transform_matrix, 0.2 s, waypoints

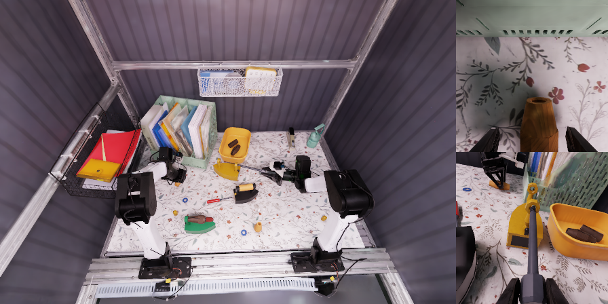R 384 -140 101, 37 90 -24, 91 -31 26, 21. L 413 305 28, 36 -9 -93, -25 -97 -1, 60. Camera -118 57 883, 63 -2 -78, -4 -100 0
right matrix: -0.155 0.915 0.373 0.384 0.312 -0.313 0.897 -0.140 0.938 0.255 -0.236 0.101; gripper: 0.021
left matrix: 0.899 -0.253 0.357 0.413 -0.237 -0.968 -0.088 0.305 0.368 -0.006 -0.930 0.028; gripper: 0.060

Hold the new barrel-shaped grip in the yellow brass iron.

right matrix: -0.162 0.913 0.375 0.384 0.305 -0.315 0.899 -0.141 0.938 0.260 -0.227 0.101; gripper: 0.009
left matrix: 0.910 -0.252 0.329 0.408 -0.237 -0.968 -0.084 0.302 0.340 -0.001 -0.941 0.015; gripper: 0.023
